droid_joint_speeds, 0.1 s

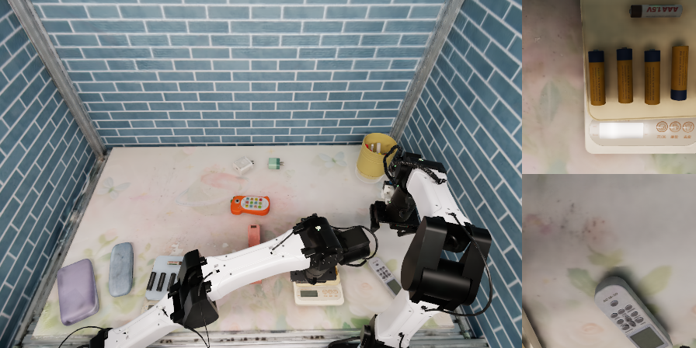R joints -17 96 78 -72 0 -8, 287 -393 133, 0 0 -100, -16 -99 0, 70. L joints -74 145 150 -90 -13 -74, 173 -161 133, 25 -2 -97, 0 -100 2, 18. Camera -143 -31 866, 66 -2 -75, -3 -100 1

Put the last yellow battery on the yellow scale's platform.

[0.00, 0.00, 0.00, 0.00, 0.00, 0.00, 0.25, 0.00, 0.09, 0.16, -0.09, 0.00, 0.02, 0.37]
